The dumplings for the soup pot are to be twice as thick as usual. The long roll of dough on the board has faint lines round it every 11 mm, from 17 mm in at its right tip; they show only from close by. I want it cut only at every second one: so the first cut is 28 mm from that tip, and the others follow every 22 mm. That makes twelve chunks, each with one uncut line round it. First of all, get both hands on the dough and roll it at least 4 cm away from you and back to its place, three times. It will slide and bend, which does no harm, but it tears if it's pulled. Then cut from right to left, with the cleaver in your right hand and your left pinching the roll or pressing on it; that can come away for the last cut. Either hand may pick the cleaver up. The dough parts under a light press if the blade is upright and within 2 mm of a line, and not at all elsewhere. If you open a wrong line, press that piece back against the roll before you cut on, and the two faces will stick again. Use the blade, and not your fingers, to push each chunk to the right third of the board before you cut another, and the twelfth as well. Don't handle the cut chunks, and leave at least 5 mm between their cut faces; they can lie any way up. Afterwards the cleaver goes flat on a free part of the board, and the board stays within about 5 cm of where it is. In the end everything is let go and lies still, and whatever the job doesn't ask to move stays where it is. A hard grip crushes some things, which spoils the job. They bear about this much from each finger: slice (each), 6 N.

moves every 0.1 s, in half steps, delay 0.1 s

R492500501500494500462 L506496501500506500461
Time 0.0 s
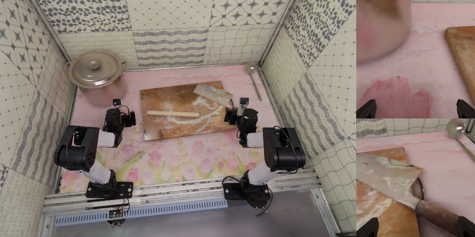C559 R579717395498542591600502501091 L435722394498550586599491507091

R482500500498488498462 L512490501500512502461
R464500500497476496480 L524480505498526504478
R447500502495466493500 L533466508500538504500
R433496502495456493500 L543448513501548504500
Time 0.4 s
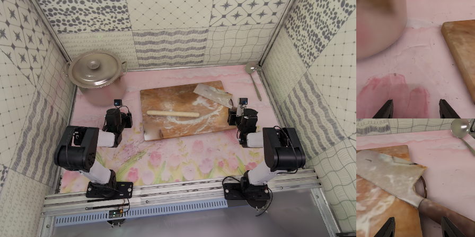C559 R577718394492544589600501508053 L437722393504553585600492499052

R423490507497448492500 L553444513501556504500
R416486508497444492500 L559454509499560506500
R413488505497442492500 L562466504497562506500
R411492503495442491500 L561482499495564507500
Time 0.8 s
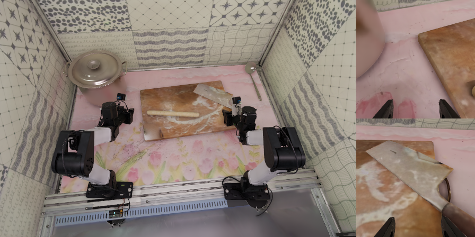C559 R568717395474547584595498531053 L444715396524553581597494475052

R411498499493442491500 L561488497497564506500
R412504495491442491500 L561498497495564505500
R414506494491442493500 L561506495493564505500
R414506492491440493500 L561506493495566505500
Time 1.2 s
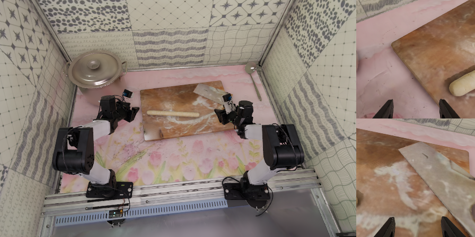C559 R556717396455550574584495554053 L452714397544556570586497449052

R415506490491440493500 L559504493496566503500
R415504488491440493500 L558504491496564503500
R413504483489440493500 L558504491496564503500
R416506482489442493500 L558504487496564503500
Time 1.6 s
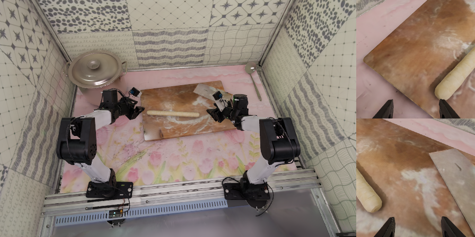C559 R545717397439555558566494575053 L459714398560559555568499427052

R418508480487442492500 L558504485494566501500
R420508478487442492500 L561506479492566501500
R420508476487442492500 L563506476492566501500
R423508472487442492500 L560508471490564501500
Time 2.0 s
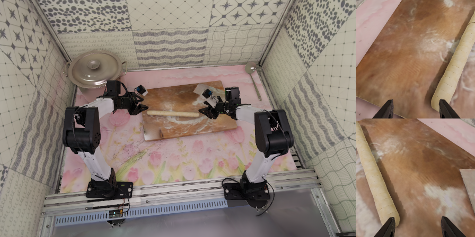C559 R534716398430560539544494589053 L466715401570562536545501411052

R431510469487446494500 L554506468490560499500
R445510469486456496500 L544506467488548499500
R456508468486462498500 L537504464488542497500
R461506469486468498500 L532502466488536497500
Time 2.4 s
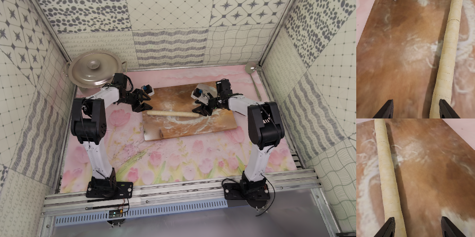C559 R526717398426564522524495597053 L471716400574565518523500403052

R465502474488472499500 L530500471489532495500
R467500474488474501500 L527500473489528495500
R471500476488478501500 L525500473489524495500
R472500478490478503500 L525498475489522495500
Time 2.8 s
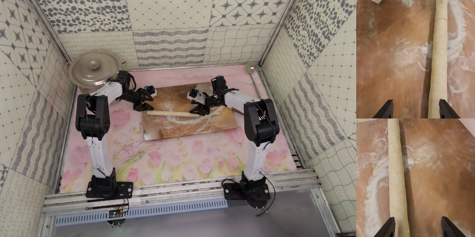C559 R522718397426566513514496599053 L474716399574566508511500401052

R472502478490480503500 L525498477489520493500
R472500478490480503500 L525498479489520493500
R476500479490484503500 L521498476489514493500
R482498480490488503500 L517498478489510493500
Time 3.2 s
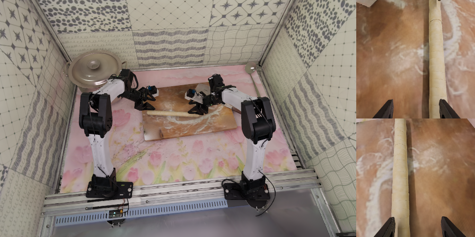C559 R520718397426567507507497600053 L475717399574567502503500400052

R486498480489492505500 L515496478489508493500
R488498482491494505500 L512496481491506493500
R488496484491494505500 L514494484491506491500
R488496486491494505500 L514496484491504491500
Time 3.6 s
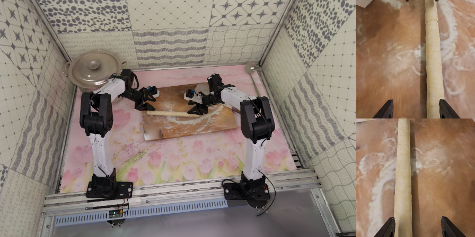C559 R520718396426567505506499600053 L476717398574567501502499400052

R489496489493494505500 L512496485491504493500
R493498491496496503500 L507498489495502495500
R497498494 L505498495
hold
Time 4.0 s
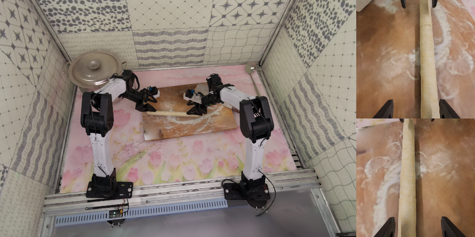C559 R518718395424565502503501600053 L477716397576564497500496400052

hold
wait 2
R497506496 L503508492
R491512489 L508514487
R488522480500498500485 L515524478500502500485
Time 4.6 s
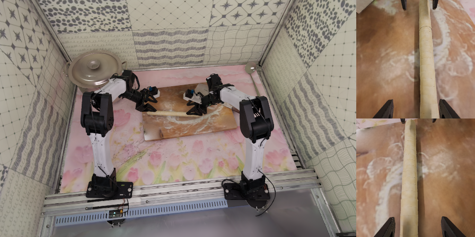C559 R518717395424565501502501600053 L478717396577564496499495400052

R487528476500498500485 L517524478502502500485
R490526481500500500492 L516516486504500500492
R493522491 L511512495506498501500
R494520497 L508506503508496499500
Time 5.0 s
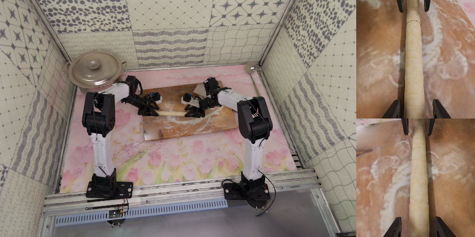C559 R515721391424565499500501600039 L480723391576564492497492400038

R496522500 L505506507508496499500
R498526498 L505506507506496501500
R499526496 L505500509506496501500
R500528496496504498500 L505504507506496501500
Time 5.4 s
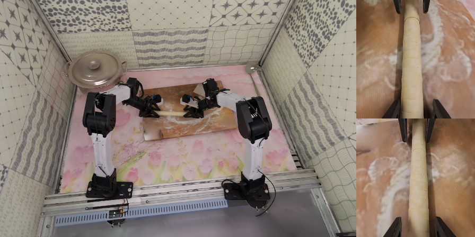C559 R514723392423564500500500600039 L481725391577564494497493400038

R500528496496504498500 L503510504
R501528494496504498500 L504510502
R501524494496504498500 L501506504
R503520494497504496500 L500504504
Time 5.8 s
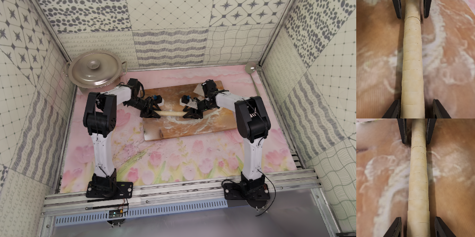C559 R514724392423564500500500600039 L482726391577564494498494400038

R504516497 L498502504
R506516497497504496500 L498502504
R506516497499504496500 L498502502
R506514497499504496500
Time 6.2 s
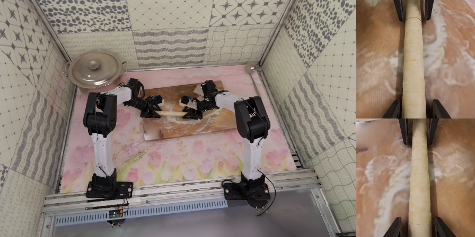C559 R513725391423564500500500600039 L482726391577564495498495400038

R506514497
R506510501
R504504502 L496502501
R502502502 L496500501
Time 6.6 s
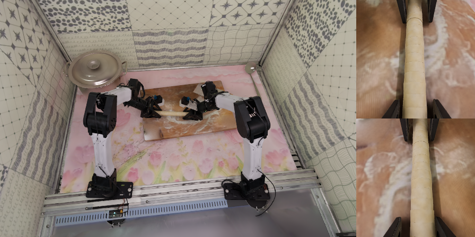C559 R514726391424565500501501600039 L483726391577563496499495400038

L496502500
L496502501
L496500500
L496500501
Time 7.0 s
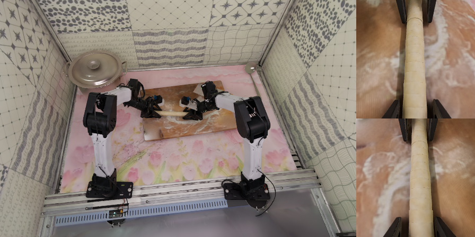C559 R514726391424565500501501600039 L483726391577563496499495400038

L496500501
L496500501
L496500501
L496500501
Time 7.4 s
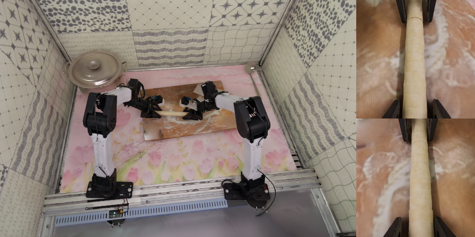C559 R514726391424565500501501600039 L483726391577564496499495400038

hold
hold
hold
R502502498498500500495 L500500500500500500495
R502502498498500500495 L500500500500500500495
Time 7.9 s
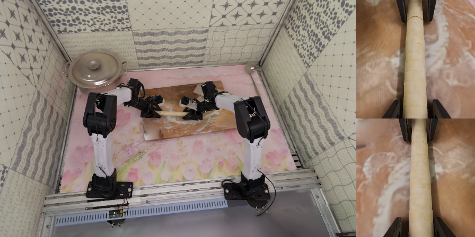C559 R514726391424565501501500600037 L483726392576564497499496400037

R502502498498500500495 L500500500498502500495
R500500496498500500495 L500500498498502498495
R500500496498500500495 L502500496498502498495
R501500494496500501495 L502500496496500498495
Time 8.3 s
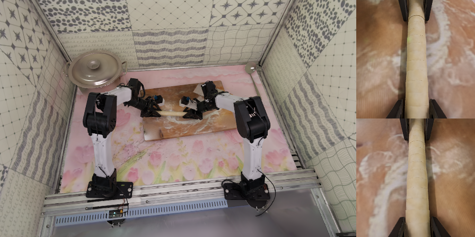C559 R514726392424565502502499600029 L482726392576565497499497400030

R501500494496500501495 L502500496496500498495
R501500494496500501495 L502500496496502498495
R501500494 L502500496498502498495
R501500494
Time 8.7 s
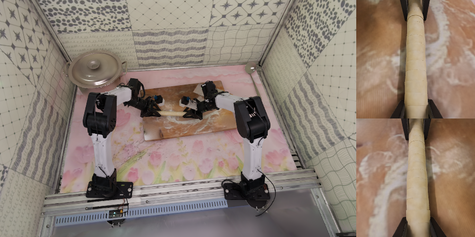C559 R514726392424565502502499600024 L482726392576565496499495400024

R501500494
R501500494
R501500494
R500496496 L504494502
R498490498 L504490502
R499490510 L504488515
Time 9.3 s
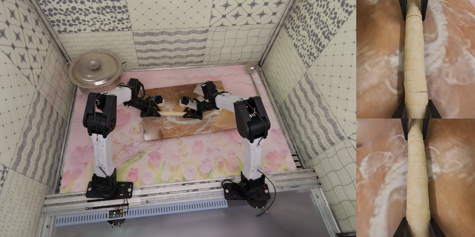C559 R514726392424565502502500600024 L482726391576565495499495400023

R499488522 L505488529
R501488544 L506492549
R496488562 L505496555
R495490570510498503500 L503498555
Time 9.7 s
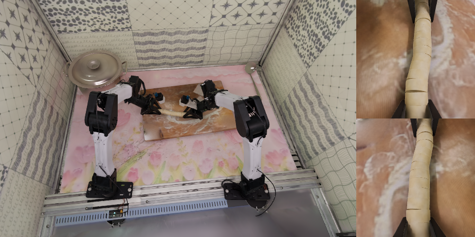C559 R514726393425566497502507600024 L483725396575565495498494400023

R499492558512498503500 L501496538
R499492558516498502500 L500494534
R499492560520498502500 L500494532
R498492564520498502500 L500494536504498497500
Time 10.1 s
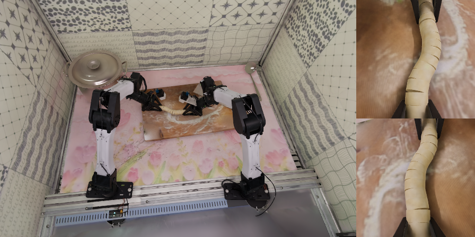C559 R513726396425566494502511599024 L483725401575566494498493400023

R500492566522500503500 L498496534504498497500
R500494566524500503500 L498496532504498497500
R500494568526500503500 L498496530504498497500
R501494571526500503500 L498494532504498497500
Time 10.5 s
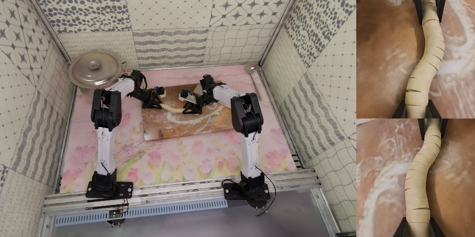C559 R513725398425566492501513599024 L484725404575566493498493400023

R502494569526500503500 L499494528507498495500
R502494565528500501500 L499496524507498495500
R501494559528500501500 L498496516505498495500
R501494557528500501500 L498496516505498495500
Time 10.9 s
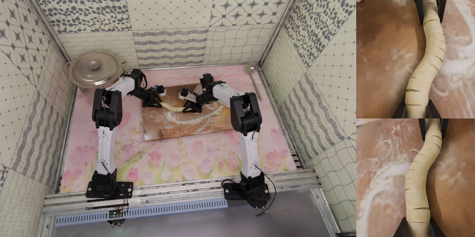C559 R513725399425565492501514599024 L484725405575566494498493400023

R501494557528500501500 L498494516505498495500
R501494557528500501500 L498494516507498495500
R502494553526500501500 L500496514504498497500
R502494547526500501500 L501496512
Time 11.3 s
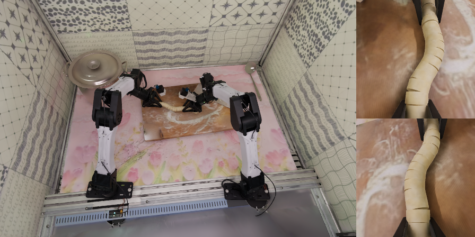C559 R513725401425565493501512599024 L483725406576565494499493400023

R503494541522500501500 L501496508
R502494534520500502500 L501498506
R501496526514502502500 L501498504
R500496516508502501500
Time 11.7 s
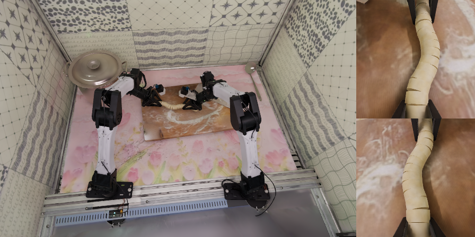C559 R513725405424565498500504600024 L483725407576565495499494400023

R499498506
hold
R499500494
R499500492
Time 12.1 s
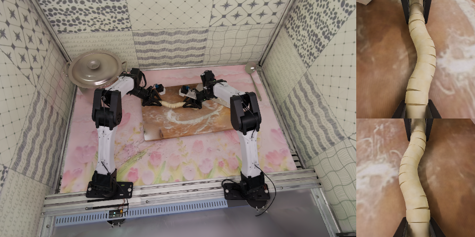C559 R513725408424566501501499600024 L483725408576564496499495400023

R499500490494500501500
R497500490494500501500
R497500490494500501500
R497500488494500501500
R499500490494500501500
R499500490
R498500482 L501500492
R499500476 L502500486
R497500457 L500500468
R497500441 L498498449
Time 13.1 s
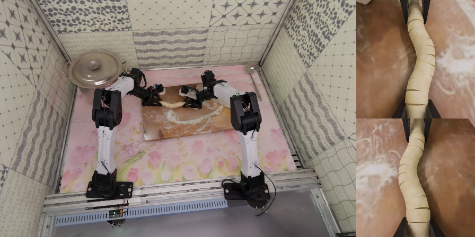C559 R514725408423564503502498600024 L483726407577563496499496400023

R495500423492498497500 L494494431
R497502409488498497500 L494492419
R497502407486498496500 L496492419
R495494409488500497500 L497490427
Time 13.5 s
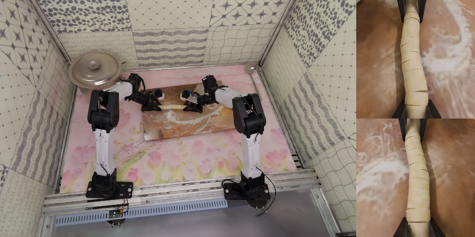C559 R514726400423564505502495600024 L483726398578562496499496400023

R494494421486500496500 L497490443
R492494433486500496500 L495490455
R493494459488498497500 L494490479
R493494473488498499500 L495490493
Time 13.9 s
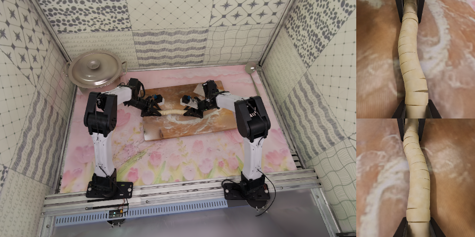C559 R514726394424564505503496600024 L483726392578562496498495400023

R493492491488498499500 L494490515
R495492509488498499500 L496490532
R494494532490498499500 L496494552
R491496543492496499500 L498506552497500506500
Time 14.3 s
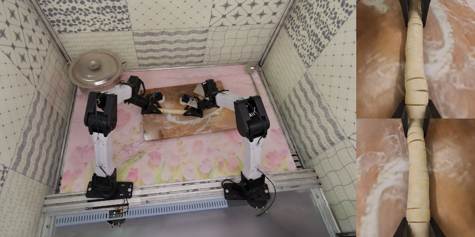C559 R514726397425566502503500600024 L484723397578562497499497400023

R492494547496496501500 L496512548495502505500
R492492547 L497510544497502506500
R493492539504494502500 L497506528497502506500
R494494534508494503500 L496506516497502506500
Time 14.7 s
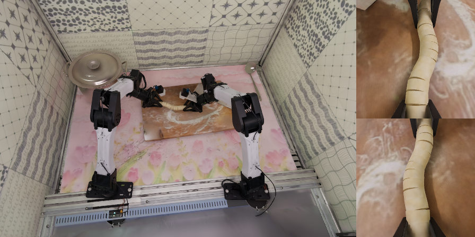C559 R514726403425566499504506600024 L484724407578563497499497400023

R494494517510494503500 L495506495497502506500
R494494501510496503500 L494506483
R492494481508496503500 L492506463
R493494461508496503500 L492506447
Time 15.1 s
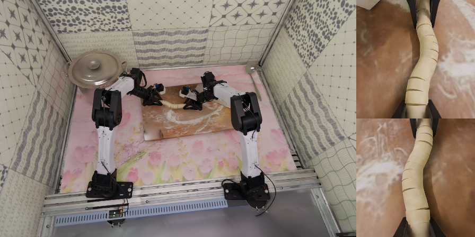C559 R514726405424565499503504600024 L484725407578563496500495400023

R493494441506496501500 L494496431
R493494425 L494492419497502506500
R494492421 L496492421497500506500
R492494414491498495500 L495492427499500506500
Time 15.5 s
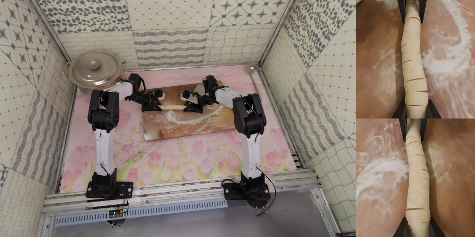C559 R515726400423564504502496600024 L483726398578562496498496400023

R491494424488498497500 L493492443499498506500
R492492435488498497500 L493492455499498508500
R493492457488498499500 L494492479499498506500
R493492471488498499500 L495490493499498508500
